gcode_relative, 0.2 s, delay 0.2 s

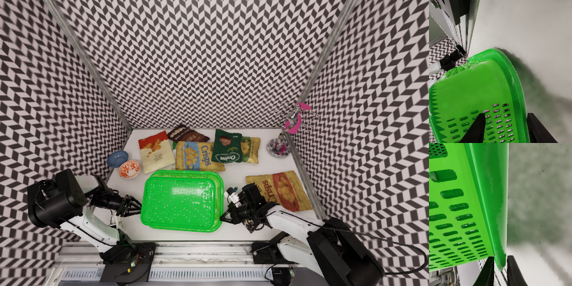R 126 -87 54, -8 84 -54, 34 -48 -81, 12. L 163 294 61, -9 -85 -52, 55 40 -74, 46. Camera -45 -55 793, 64 1 -77, 0 -100 -1

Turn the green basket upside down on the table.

T1 G91 G1 X-4.0 Y1.0 Z-7.0 A-4.0 B6.1 C-2.4 S8.5
T2 G91 G1 X-4.2 Y0.2 Z-9.0 A1.4 B3.1 C-0.8 S42.8
